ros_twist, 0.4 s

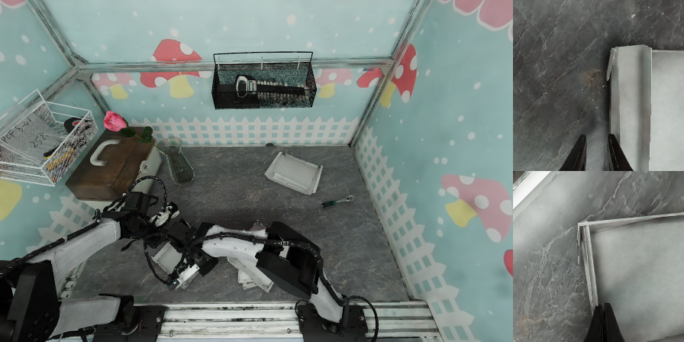R 151 118 31, -3 27 -96, 66 73 18, 1. L 251 256 37, 22 -18 -96, -60 -80 1, 17. Camera -53 -79 796, 62 0 -78, 0 -100 0

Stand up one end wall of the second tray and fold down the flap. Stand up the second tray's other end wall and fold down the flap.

right_twist: {linear: {x: 0.000, y: 0.000, z: -0.001}, angular: {x: -0.01, y: 0.01, z: 0.00}}
right_gripper: {position: 0.000}
left_twist: {linear: {x: 0.000, y: -0.001, z: 0.001}, angular: {x: 0.00, y: 0.00, z: 0.00}}
left_gripper: {position: 0.018}
